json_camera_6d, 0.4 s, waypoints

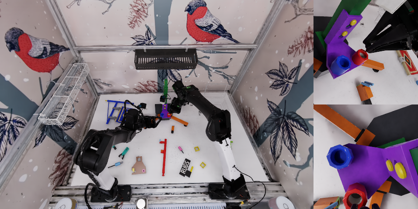R 95 46 957, -38 50 78, 27 -74 61, 12. L -8 88 888, 76 -20 62, 63 -2 -78, 89. Camera 876, -1 -65 -76
{"right": {"position": [0.095, 0.046, 0.957], "rotation": [-0.885, -0.444, -0.143, 0.272, -0.741, 0.614], "gripper": 0.012}, "left": {"position": [-0.008, 0.088, 0.888], "rotation": [-0.168, -0.979, -0.111, 0.625, -0.019, -0.780], "gripper": 0.089}}

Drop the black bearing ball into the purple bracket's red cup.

{"right": {"position": [0.088, 0.047, 0.949], "rotation": [-0.879, -0.446, -0.169, 0.254, -0.737, 0.626], "gripper": 0.000}, "left": {"position": [-0.008, 0.088, 0.888], "rotation": [-0.169, -0.979, -0.113, 0.625, -0.018, -0.781], "gripper": 0.090}}
